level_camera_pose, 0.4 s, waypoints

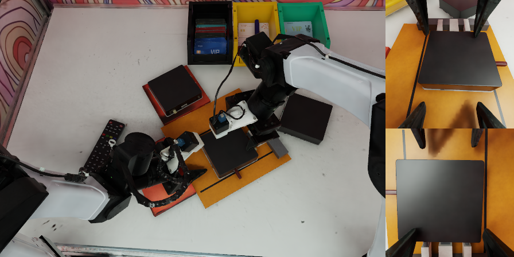R 78 647 287, -35 92 -18, -46 0 89, 82. L -30 668 229, 73 55 40, 49 -1 -87, 61. Camera 696, -5 91 42, 100 5 0
R520662322465592482454500589082 L492667307573555540549499413061

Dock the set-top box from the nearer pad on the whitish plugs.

R518664322464591480453501588082 L493667307574554539547499412062
